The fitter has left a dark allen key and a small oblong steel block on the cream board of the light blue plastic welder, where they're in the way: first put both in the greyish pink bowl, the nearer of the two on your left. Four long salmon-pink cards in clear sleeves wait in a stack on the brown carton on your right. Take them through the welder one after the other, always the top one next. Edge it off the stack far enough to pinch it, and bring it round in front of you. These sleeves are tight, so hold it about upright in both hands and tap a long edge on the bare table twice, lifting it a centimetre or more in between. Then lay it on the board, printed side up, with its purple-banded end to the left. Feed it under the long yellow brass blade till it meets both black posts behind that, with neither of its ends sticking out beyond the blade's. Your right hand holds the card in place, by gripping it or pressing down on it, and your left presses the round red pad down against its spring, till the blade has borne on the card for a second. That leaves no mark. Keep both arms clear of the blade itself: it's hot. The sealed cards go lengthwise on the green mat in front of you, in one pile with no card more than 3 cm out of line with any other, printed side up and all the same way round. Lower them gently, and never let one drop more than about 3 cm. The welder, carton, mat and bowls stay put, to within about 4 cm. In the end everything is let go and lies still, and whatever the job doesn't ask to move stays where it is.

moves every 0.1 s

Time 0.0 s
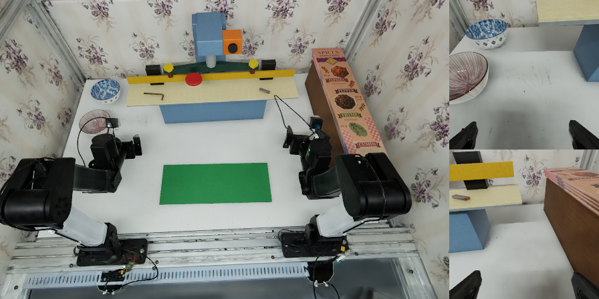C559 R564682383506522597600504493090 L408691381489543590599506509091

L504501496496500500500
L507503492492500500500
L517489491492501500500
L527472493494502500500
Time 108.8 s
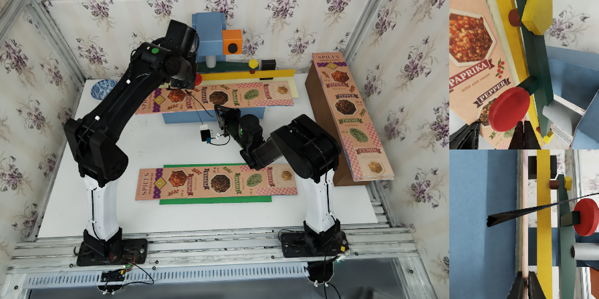C559 R492674402444502583501400503004 L474645409514574565514433573000

R501512520498503500497
R502513516498503500497
R502513512499503500497
R503513510499503500497
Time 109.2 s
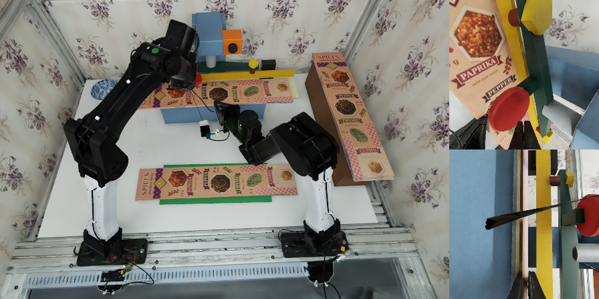C559 R492674406444501583501400503004 L474645409514574566514433573000

R503512509499503500497
R503512509499503500497
R503512509499503500497
R503512509499503500497
R503512509499503500497
R504511509498503501497
R504510509498503501497
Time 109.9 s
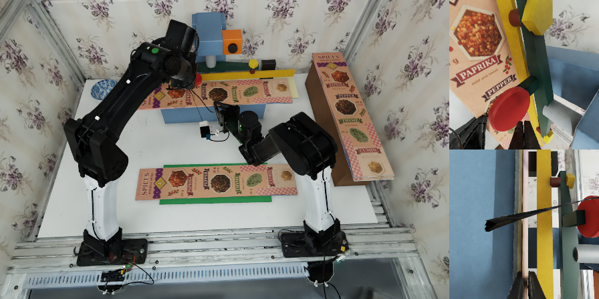C559 R492674406443501582501400502004 L474645409514574565514433573000

R504510509498503501497
R504510509497504500497
R504510509497504501497
R505510509497504501497
R504510509497503500497
R504510509497503500497
R504510509497503500497
R505510509497504501497
R505510509497504501497 L502508504502500499500
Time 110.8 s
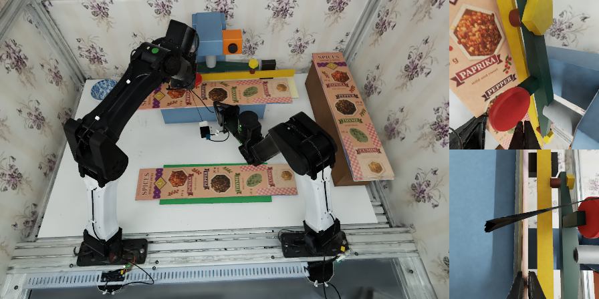C559 R492674406443501582501400501004 L474646409514574565514433573000

R505510509497504500497 L504516507505500497500
R505510509497504500497 L503525506504500498500
R505510509497504501497 L501519502503500498500
R505510509497504501497 L501509501504500497500
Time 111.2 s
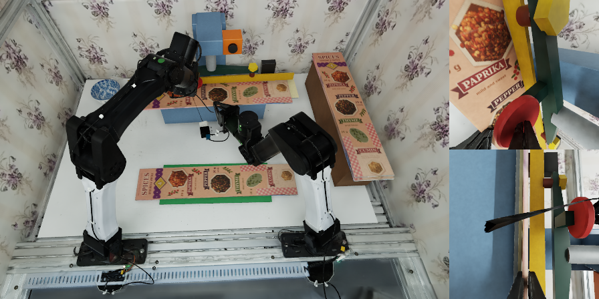C559 R492674406443501582501400501004 L475654410514574566514433573000

R505510509497504501497 L501512501503501498500
R504510509497503501497 L501522501
R504510509497503501497 L501531502
R504510509497504501497 L501537500
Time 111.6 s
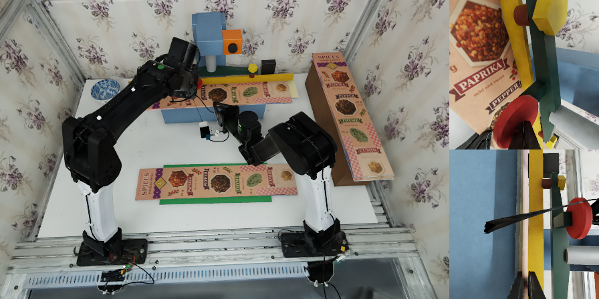C559 R491675406443501582501400502004 L475655410515571569513429570000

R505509509498504501497 L500542499497500501500
R505508509498504501497 L499541498495501501500
R505508509498504501497 L499542497492501502500
R505508509498504501497 L498543496491501503500
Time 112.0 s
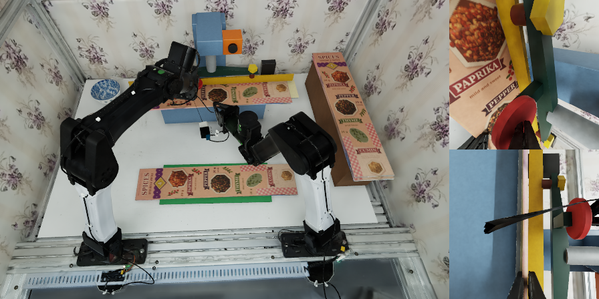C559 R491675406443501582501400502004 L475655411515568572512426567000

R505508509498504501497 L498544495490501503500
R505508509498504501497 L498544495490501503500
R505508509498504501497 L498543495490501503500
R505507509498504501497 L498543495490501503500
R505508509498504501497 L498543495490501503500
R505508509498504501497 L498543495490501503500
R505508509498504501497 L498544495490501503500
R505507509498504501497 L498529494490501503500
R505508509498504501497 L498514494490501503500
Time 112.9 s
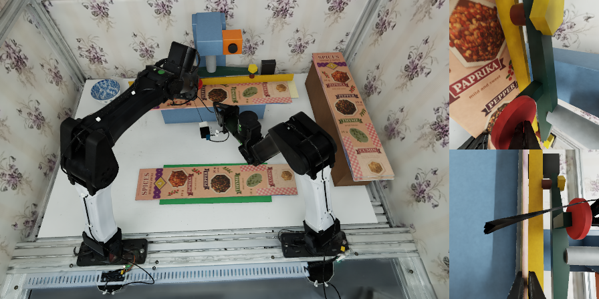C559 R491675406442501582501400502004 L475656411515568572512426567000

R505507509498504501497 L498515494490501503500
R505507509498504501497 L497517494491501502500
R505508509498504501497 L497525493491501502500
R505507509498504501497 L497528494491501502500
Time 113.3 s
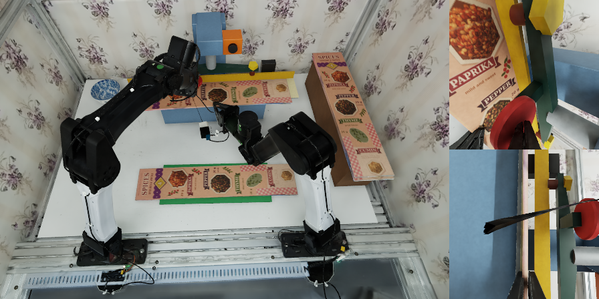C559 R491675406442501582501400502004 L475652411515568571512427567000

R506508509498504501497 L497528494491501502500
R505508509498504501497 L497528494491501502500
R505508509498504501497 L498527493491501503500
R506508509498504501497 L499525493492501502500
R505507509498504501497 L499520493493501502500
